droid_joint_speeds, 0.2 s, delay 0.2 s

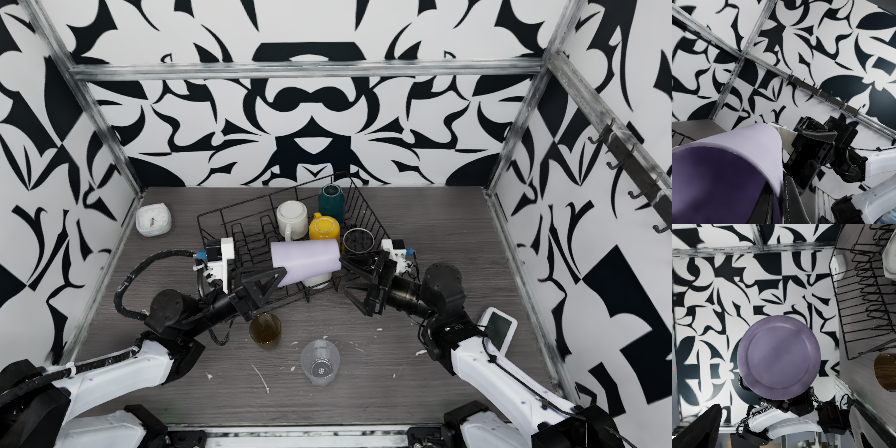R joints 21 61 26 33 -46 90, 255 -81 270, 40 91 -1, -2 0 -100, 95. L joints -33 71 22 68 32 -41, 246 43 296, 40 -88 26, -83 -24 50, 6. Camera -121 -56 889, 63 -1 -78, -1 -100 0

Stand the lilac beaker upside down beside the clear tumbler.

[0.19, 0.28, 0.19, 0.06, 0.19, -0.03, 0.00, 0.00, 0.00, 0.00, 0.00, 0.00, 0.00, 1.00]
